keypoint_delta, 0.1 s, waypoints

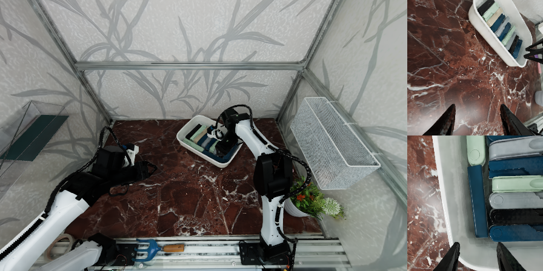R 90 684 465, -27 96 7, 62 12 78, 41. L -220 601 314, 46 71 54, 83 -55 3, 53. Camera 795, 0 77 64, 100 0 0

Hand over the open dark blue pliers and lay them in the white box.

R507444467463475586485461578 L500500500496503500504498500
